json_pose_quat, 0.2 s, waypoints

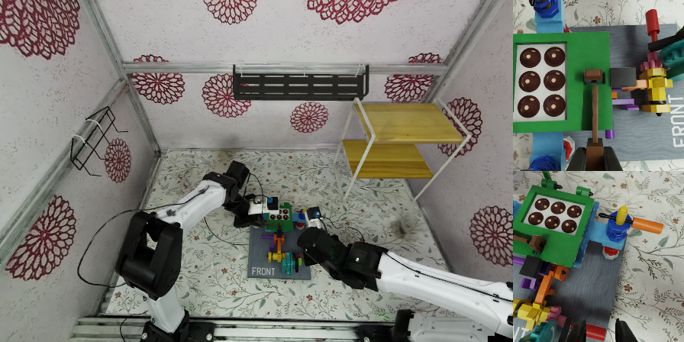R 233 -73 151, 66 15 -73, 23 -97 1, 25. L 304 78 126, -4 -57 -82, -100 7 0, 10. Camera -74 76 833, 65 2 -76, 2 -100 -1
{"right": {"position": [0.233, -0.073, 0.151], "rotation": [0.039, -0.925, -0.109, -0.362], "gripper": 0.025}, "left": {"position": [0.304, 0.078, 0.126], "rotation": [0.217, 0.651, -0.698, 0.203], "gripper": 0.010}}

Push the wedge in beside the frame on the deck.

{"right": {"gripper": 0.024}, "left": {"position": [0.305, 0.073, 0.125], "rotation": [0.218, 0.650, -0.700, 0.203], "gripper": 0.000}}
